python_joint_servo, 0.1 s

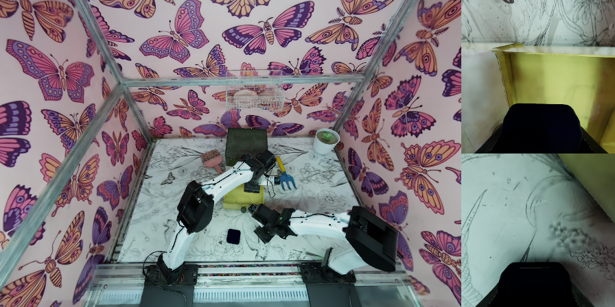R joints 57 88 40 -27 5 14, 163 -74 14, 19 18 -96, 67 -74 0, 58. L joints -48 126 113 -63 -12 51, 352 -32 115, 32 -4 -95, -94 12 -32, 59. Camera -105 61 898, 63 0 -78, -1 -100 -2
right.servo_j([0.997, 1.539, 0.695, -0.469, 0.083, 0.252])
right.gripper.move(0.058)
left.servo_j([-0.830, 2.194, 1.969, -1.102, -0.213, 0.897])
left.gripper.move(0.059)

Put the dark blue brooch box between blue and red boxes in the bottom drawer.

right.servo_j([0.999, 1.526, 0.693, -0.515, 0.083, 0.254])
right.gripper.move(0.018)
left.servo_j([-0.844, 2.327, 2.119, -1.115, -0.227, 0.848])
left.gripper.move(0.017)
